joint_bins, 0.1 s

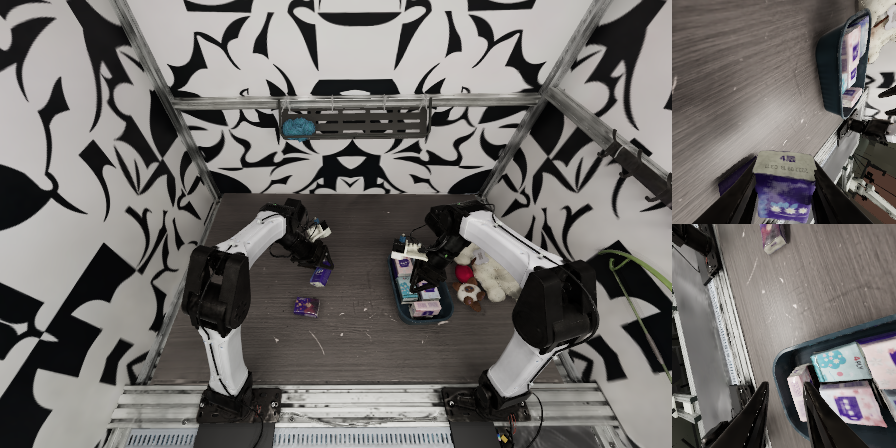R joints 15 105 86 -85 -32 -57, 259 -148 146, -32 47 -83, 84 -27 -47, 32. L joints -16 113 89 -64 40 7, 336 99 112, -15 -62 -77, -32 -71 63, 41. Camera -54 65 801, 63 0 -78, 0 -100 0

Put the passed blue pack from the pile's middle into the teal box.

127 131 128 129 116 135 92 129 126 123 135 141 121 91
